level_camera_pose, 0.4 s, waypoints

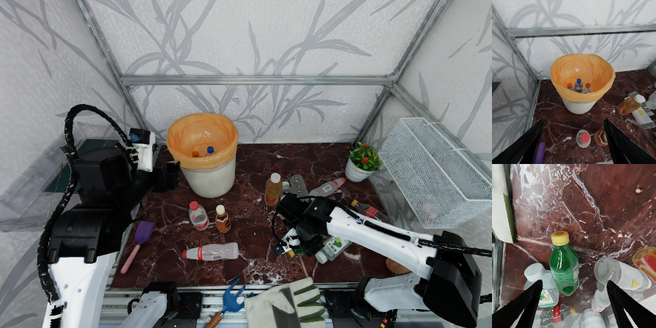R 190 694 242, 5 99 15, -51 -10 86, 86. L -225 401 334, 9 43 90, 99 0 -10, 80. Camera 795, 0 77 64, 100 0 0
R547674311505599515449490586086 L444600334509543590599500490080

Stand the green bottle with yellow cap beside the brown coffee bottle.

R552676308515598512445498584086
